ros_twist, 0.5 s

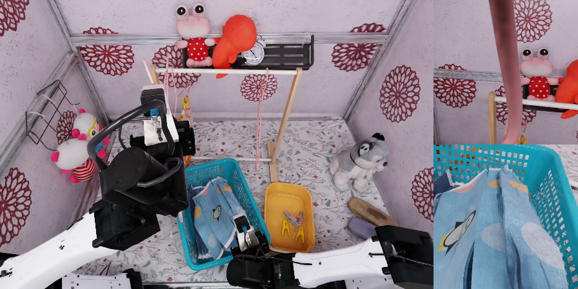R 163 -11 137, 89 24 -38, 32 -94 14, 7. L 225 160 564, 98 16 11, 16 -99 -2, 5. Camera -130 61 886, 64 -1 -77, -2 -100 -1

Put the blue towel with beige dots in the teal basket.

right_twist: {linear: {x: -0.001, y: -0.002, z: -0.002}, angular: {x: -0.02, y: 0.00, z: 0.00}}
right_gripper: {position: 0.000}
left_twist: {linear: {x: 0.001, y: -0.004, z: -0.003}, angular: {x: 0.00, y: 0.01, z: -0.01}}
left_gripper: {position: 0.000}
